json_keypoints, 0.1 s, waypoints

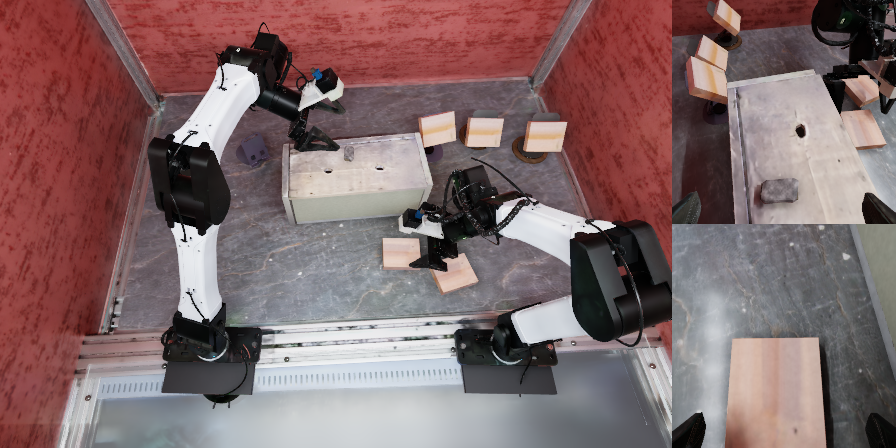R 218 -128 57, 3 66 -75, 100 -3 2, 94. L 401 49 233, -10 -86 -50, -99 11 0, 95. Camera -138 35 845, 46 2 -89, 1 -100 -1
{"right": {"points": [214.8, -207.4, 147.3, 161.0, -126.8, 56.3, 275.3, -129.8, 58.0]}, "left": {"points": [413.3, 151.8, 292.9, 344.4, 55.2, 232.8, 458.5, 42.1, 232.6]}}

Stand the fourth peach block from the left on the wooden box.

{"right": {"points": [211.0, -208.2, 147.4, 155.0, -126.2, 58.8, 270.4, -129.8, 57.8]}, "left": {"points": [413.3, 152.2, 292.0, 344.1, 55.6, 232.1, 458.4, 42.1, 232.4]}}
